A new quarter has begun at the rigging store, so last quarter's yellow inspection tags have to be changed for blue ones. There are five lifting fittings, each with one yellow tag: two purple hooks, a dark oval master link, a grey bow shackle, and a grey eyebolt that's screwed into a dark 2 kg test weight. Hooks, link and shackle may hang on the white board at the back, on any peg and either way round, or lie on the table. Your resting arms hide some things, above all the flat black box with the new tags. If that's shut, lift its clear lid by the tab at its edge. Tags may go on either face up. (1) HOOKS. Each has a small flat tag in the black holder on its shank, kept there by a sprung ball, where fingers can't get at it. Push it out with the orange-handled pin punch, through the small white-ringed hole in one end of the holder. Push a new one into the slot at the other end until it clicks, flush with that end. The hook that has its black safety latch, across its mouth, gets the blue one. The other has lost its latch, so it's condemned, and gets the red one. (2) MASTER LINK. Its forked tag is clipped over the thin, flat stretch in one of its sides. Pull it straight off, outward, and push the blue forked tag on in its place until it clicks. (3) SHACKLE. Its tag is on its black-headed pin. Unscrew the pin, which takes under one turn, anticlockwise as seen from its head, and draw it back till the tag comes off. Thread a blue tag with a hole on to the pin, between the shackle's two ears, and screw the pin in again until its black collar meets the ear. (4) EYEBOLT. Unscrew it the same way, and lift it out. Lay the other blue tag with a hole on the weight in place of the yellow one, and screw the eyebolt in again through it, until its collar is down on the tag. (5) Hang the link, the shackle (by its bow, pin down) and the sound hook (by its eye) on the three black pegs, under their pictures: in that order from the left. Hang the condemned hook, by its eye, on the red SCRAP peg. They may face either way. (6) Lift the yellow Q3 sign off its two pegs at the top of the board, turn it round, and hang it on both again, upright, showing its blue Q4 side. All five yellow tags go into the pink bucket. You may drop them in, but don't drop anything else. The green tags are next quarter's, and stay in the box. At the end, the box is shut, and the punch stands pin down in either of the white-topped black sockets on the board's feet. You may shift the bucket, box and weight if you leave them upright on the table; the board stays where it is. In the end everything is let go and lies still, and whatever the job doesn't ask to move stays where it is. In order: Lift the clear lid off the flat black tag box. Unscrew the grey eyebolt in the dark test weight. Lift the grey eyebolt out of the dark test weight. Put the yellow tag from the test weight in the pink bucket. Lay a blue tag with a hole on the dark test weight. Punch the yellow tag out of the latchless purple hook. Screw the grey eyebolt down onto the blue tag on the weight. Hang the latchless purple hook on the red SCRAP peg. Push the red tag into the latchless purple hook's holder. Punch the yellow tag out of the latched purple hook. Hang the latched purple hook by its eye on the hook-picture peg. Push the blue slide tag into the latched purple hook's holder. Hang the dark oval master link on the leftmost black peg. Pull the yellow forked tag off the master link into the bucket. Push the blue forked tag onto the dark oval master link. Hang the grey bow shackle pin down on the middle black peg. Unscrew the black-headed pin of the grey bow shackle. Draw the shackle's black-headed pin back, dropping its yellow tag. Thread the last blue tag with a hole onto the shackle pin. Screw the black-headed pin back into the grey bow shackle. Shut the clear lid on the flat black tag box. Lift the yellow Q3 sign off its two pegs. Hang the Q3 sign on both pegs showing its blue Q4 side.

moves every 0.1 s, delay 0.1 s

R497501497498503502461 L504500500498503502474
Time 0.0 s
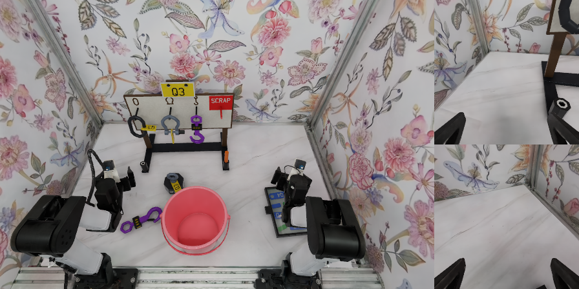C550 R578696379523531592596507474094 L401694377472521594596506527094

R495502494496505503461 L508500500496506503474
R490502488493510507479 L515499500492511506486
R490499484492516510500 L520497500489515509500
R490500480490520512500 L524496501487518511500
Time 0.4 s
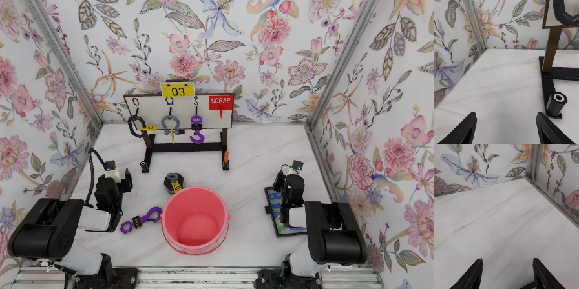C550 R573697376524538589595509470056 L403694375478526594597511520069

R494503479488523512500 L526499502485519512500
R496505478487525512500 L528502502483520513500
R497507475486526512500 L528504500482521513500
R496507473486526512500 L528504499482521513500
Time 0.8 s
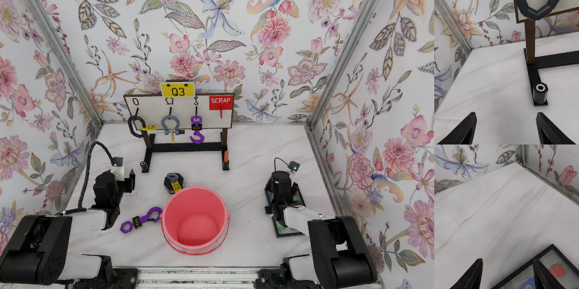C550 R568698371533552579587516453056 L410693376490537592597523501069

R496506472486526511500 L527503498482521513500
R496505471486526511500 L528503497482522513500
R496504470486526511500 L528502497483522513500
R496507468485526510500 L527501496483522513500
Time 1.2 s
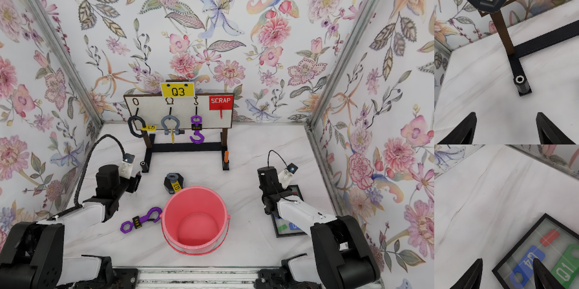C550 R563699366540566564573520434056 L417694376502552585592532478069

R495509467484526510500 L527500495484521512500
R494508466484525509500 L526500495484521512500
R493506467485525509500 L526503494483521512500
R491505467485524510500 L526505493482521512500
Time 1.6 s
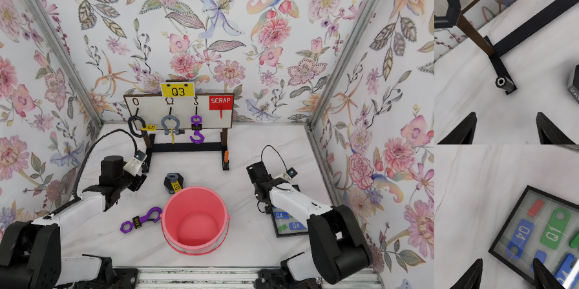C550 R560702359543578545555517418056 L424693375511564576582537456069

R490505466485523511500 L525505492482521512500
R489505466484523511500 L525504492482521512500
R488504466484522511500 L524503492482521512500
R487504467483522511500 L524503491482521512500
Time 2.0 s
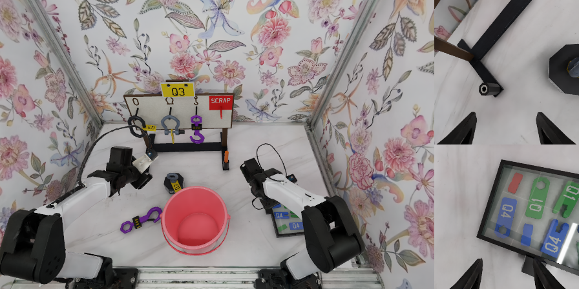C550 R555703352540588527534513407056 L431693375516577562567537436069

R486503466483522511500 L523503490482521512500
R489502470485519509500 L523503489482521512500
R492501473487516507500 L522503488481521512500
R496499479490511503500 L522503488481521512500
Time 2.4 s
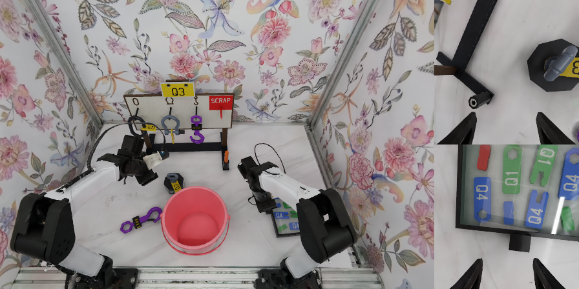C550 R551705346532594510516505401056 L438693375517587546549533419069

R499497485492507501500 L521503487481521512500
R501496489494504499500 L520503486481520512500
R502496491495502498500 L519503485481520512500
R503496492496501497500 L517502485481520513500
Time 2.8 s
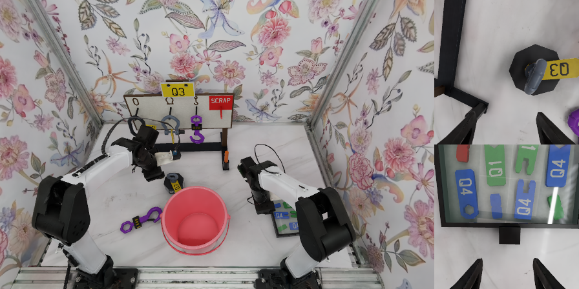C550 R550706344529595505511502401056 L446692375515595529529524407069

R504496493496501497500 L514502484481519513500
R503497494496500498500 L508502484485514511500
R503498495497500498500 L505502484486512509500
R502499497 L502501484487511509500
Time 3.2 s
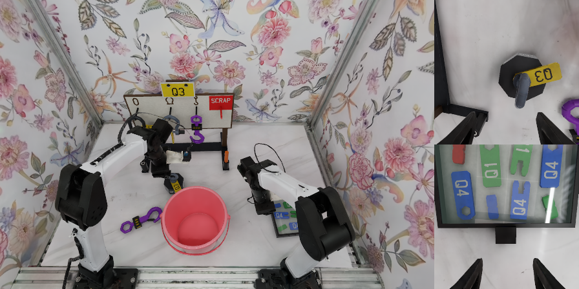C550 R550705343531595502510499401056 L451692374510598515512514402069

R502499498 L504500488488510508500
R501500500 L505500489489510508500
L502501488490508506500
L502501488490508506500
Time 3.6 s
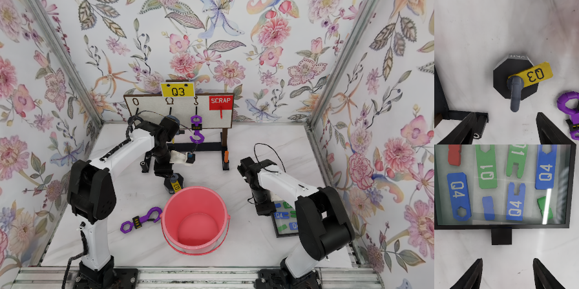C550 R550705342531595501510497401056 L454692374506600508503508400069

L502500488490508507500
L503500490491507506500
L501501490493505505500
L497501489494503504500
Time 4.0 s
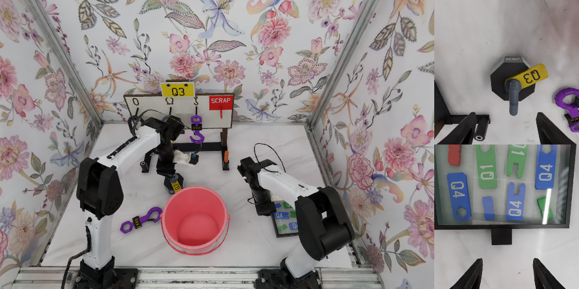C550 R550705342531595501510497401056 L456692374502600503497503400069

L495500491495502503500
L496500492495502503500
L497500493496502502500
L498500494496501502500
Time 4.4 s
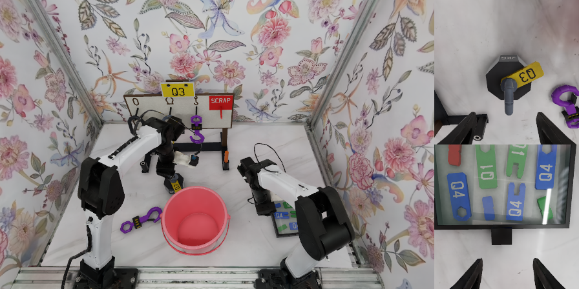C550 R550705342531595501510497401056 L455692373501600501496501400069

L498501496497501501500
L499501498
hold
hold
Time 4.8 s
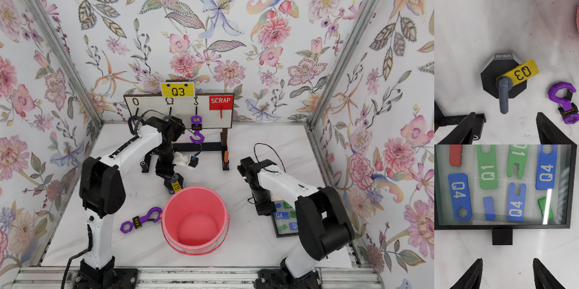C550 R551705342532595501510498401056 L454692371500600498495498400069

hold
hold
R501506501 L502503502501499500500
R503512502 L504507502501498500500
R506522504 L505515503501497500500
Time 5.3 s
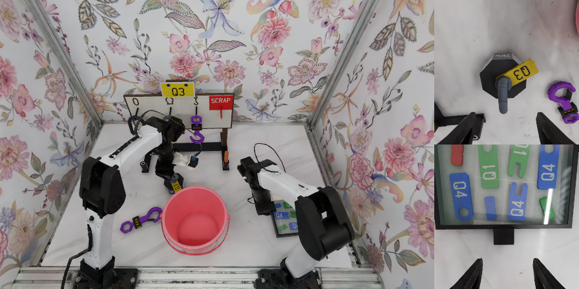C550 R550705343531595502510499400056 L454692371500600498495498400069

R509531504 L505522503501497500500
R510531504 L503526502500496500500
R508527504 L502526502500497500500
R505518504 L502519503501497500500
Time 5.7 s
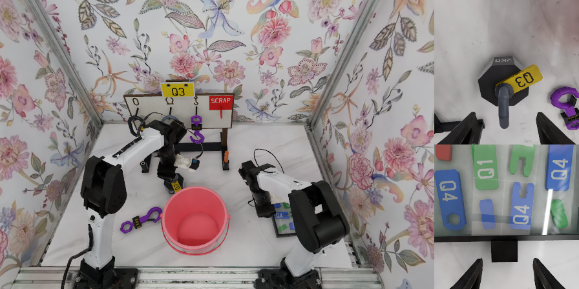C550 R552714343532595500510497401056 L455698372499600497496497400069

R504513503 L502513502502497499500
R504508502 L502509502
R504506500 L501506500
R504504498 L501503501
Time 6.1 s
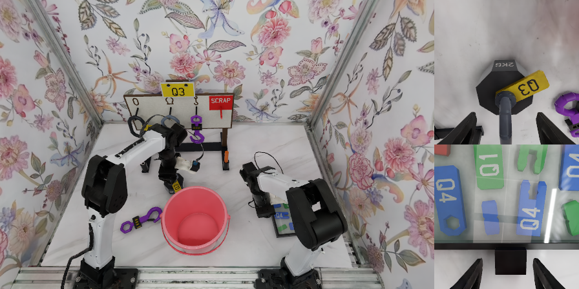C550 R552716345531595503510500401056 L455701372500600498496498400069

R504504497 L501503500
R504504496498499499495 L500503499500498500495
R504503496498499499495 L500502499500498500495
R502502497499499500494 L501500499500499500494
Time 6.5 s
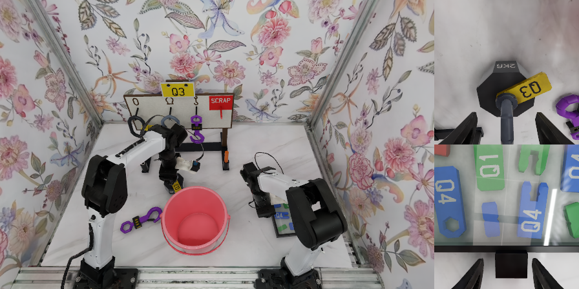C550 R553717344531595502511499401051 L455701372500600498498498400065

R501501499500500500494 L501500499500500500494
R500500500500500500494 L501499499500500500494
R500499500500500500494 L500499500500500500494
R500499500500500500494 L500499500500500500494
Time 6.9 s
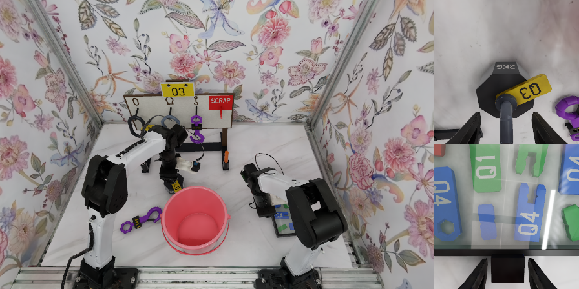C550 R554717344532595502511498401043 L456702372500600498498498400057

R500499500500500500494 L500499500500500500494
R500499500500500500494 L500499500500500500494
R500499500500500500494 L499499500500500500494
R500499500500500500494 L499499500500500500494
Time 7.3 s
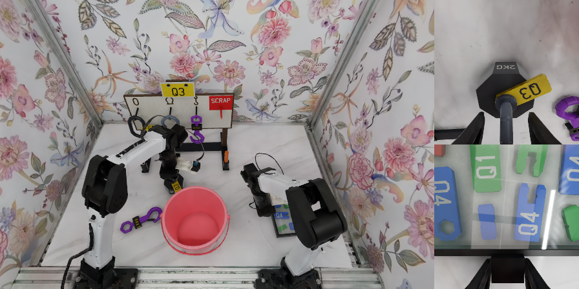C550 R554717344532595502511498401034 L456702372500600498498498400049

R500499500500500500494 L500499500500500500494
R500499500500500500494 L500499500500500500494
R500499501501500500494 L499499500500500500494
R500499501501500500495 L499499500500500500494
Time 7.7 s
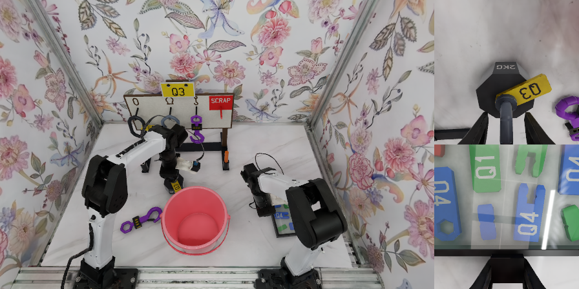C550 R554717344532595501511498401031 L456702372500600498498498400041

R500500501501500500495 L500499500500500500494
R500500501501500500507 L500499500500500500494
L500499500500500500494
L500499500500500500494
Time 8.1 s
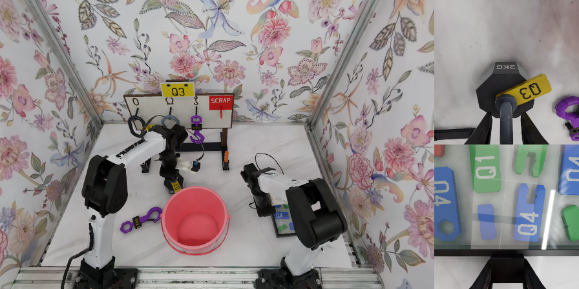C550 R554717344532595501511498401031 L456702372500600498498498400032

L500499500500500500494
L500499500500500500494
L500499500500500500494
L500499500500500500494
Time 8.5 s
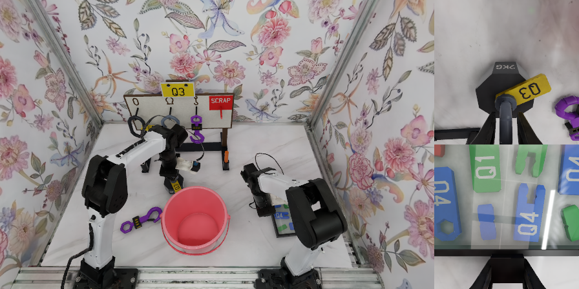C550 R554717344532595501511498401031 L456702372500600498498498400024

L500499501500500500494
L500499501501500500494
L500499501501500500494
L501499501501500500494
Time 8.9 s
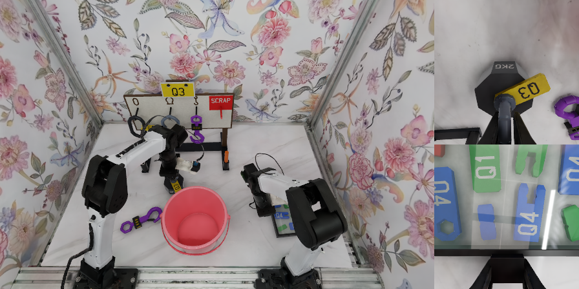C550 R554717344532595502511498401031 L456702372499600498498498400016

L500499501501500500495
L500499501501500500495
L500499501501500500495
L500499501501500500495
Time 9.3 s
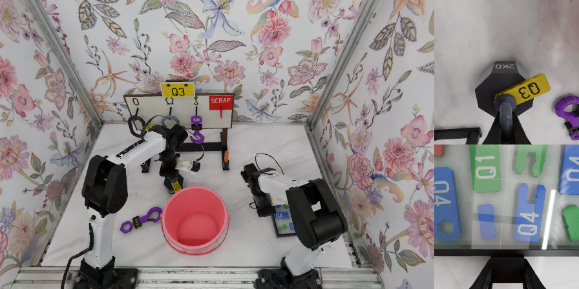C550 R554717344532595502511498401031 L456702372499600498498498400011

L500499501501500500495
L500499501501500500495
R500493500 L500499501501478500507
R500485500500500498500 L500499501501455500500
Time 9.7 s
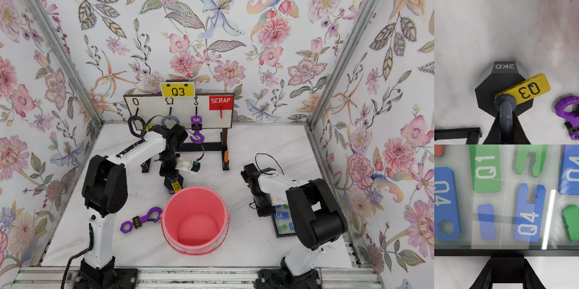C550 R554717344532595502511498401031 L456702372499600498502498400011

R503471501500500496500 L500499501500436500500
R506458501500500494500 L500499501500426500500
R512448501501500492500 L500499500500421500500
R518445500500500491500 L500499500500419500500
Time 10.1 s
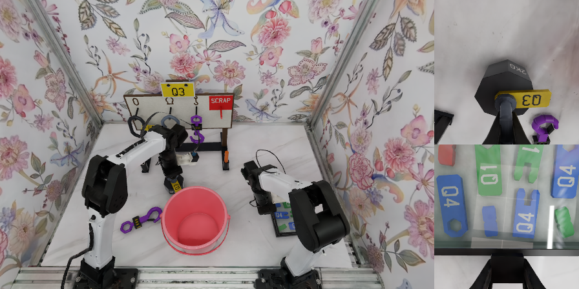C550 R554710345533594503510500401031 L457701372500600499561499420011

R523447499499500490500 L500498500500418500500
R526449499499499490500 L500498499500417500500
R531451500499499490500 L500498499499417500500
R535452501499499489500 L500498499499416500500
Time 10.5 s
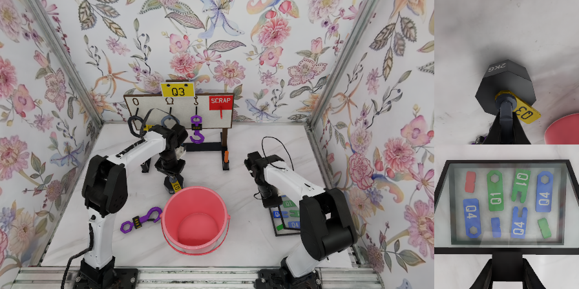C550 R559697346539592503509500400031 L457701372499600500599501486011

R539455501499498488500 L500498499499417499500
R542457501500498488500 L501499498499416499500
R545460501500498488500 L501499499499416499500
R547462502499498487500 L501499499499416499500
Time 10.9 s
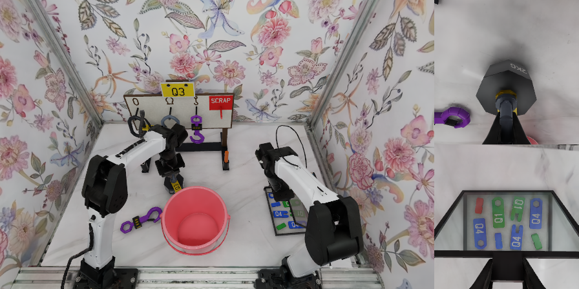C550 R569687347544590504509500400031 L457701373498600500580502560011

R549466502499498486500 L501498499499416499500
R551470503499497486500 L502498499500416499500
R552474504500497487500 L502498499499439499500
R552477504500497488500 L502499500499462499500
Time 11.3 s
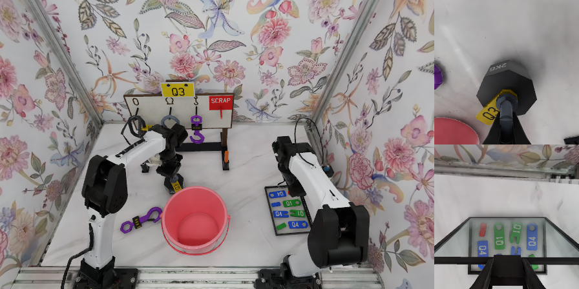C550 R583680348552586504508500400030 L457701374497600499517501599011

R551482505500497488500 L502499500499480498500
R551485506500497488500 L502499500500489499500
R550490506500497488500 L502499501500494499500
R549493505500497487500 L502499500500496499500
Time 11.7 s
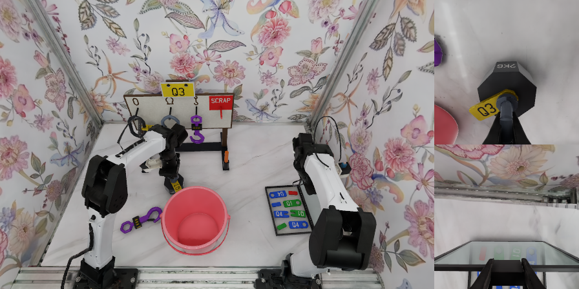C550 R597679349557582504509499400030 L457701374497600499501501600011

R544496505499497488500 L502499501
R539499505499498489500 L502499501
R531499505499498491500 L502499501
R526499505499498491500 L502499501
